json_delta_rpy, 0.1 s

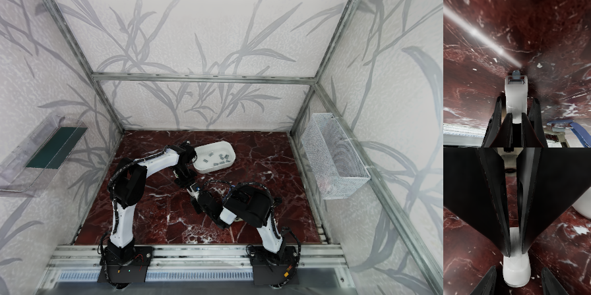R 271 44 13, 67 56 -48, 64 -76 1, 47. L 290 66 46, -26 -26 -93, 70 -71 0, 11. Camera -130 -64 901, 63 -2 -78, -1 -100 3

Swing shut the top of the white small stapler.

{"right": {"position": {"x": -2.6, "y": -4.7, "z": 12.2}, "rotation": {"roll": -0.6, "pitch": 0.4, "yaw": -0.3}, "grip": 0.52}, "left": {"position": {"x": 0.0, "y": 0.6, "z": 0.0}, "grip": 0.11}}
